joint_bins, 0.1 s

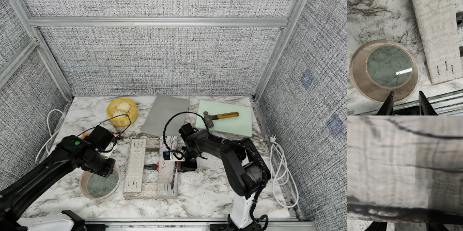R joints 28 105 62 -41 -16 -61, 278 -109 16, -2 27 -96, 100 0 -2, 50. L joints -28 71 59 -68 -2 -10, 203 202 136, 17 -5 -98, -30 -95 -1, 30. Camera -131 -64 872, 64 0 -77, 0 -100 0

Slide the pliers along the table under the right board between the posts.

128 128 128 128 128 128 127 128 128 128 128 128 128 82
